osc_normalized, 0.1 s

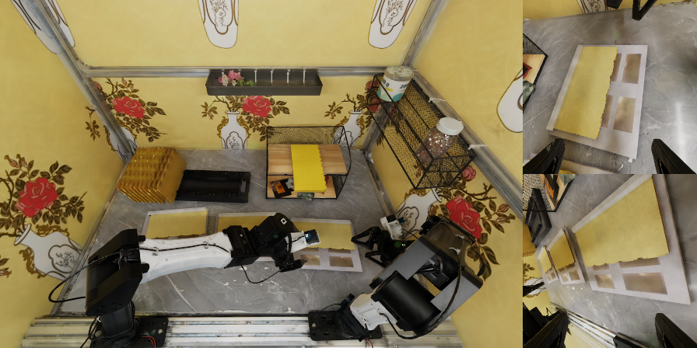R 184 -383 118, 37 59 -72, -34 -64 -69, 78. L 192 -191 123, 21 -72 -66, -97 -11 -20, 78. Camera -76 -70 799, 64 -1 -77, -3 -100 -1

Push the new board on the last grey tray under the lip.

[0.000, 0.000, 0.000, 0.000, 0.000, 0.000, -0.79, 0.000, -0.001, -0.009, 0.006, 0.002, 0.000, -0.81]
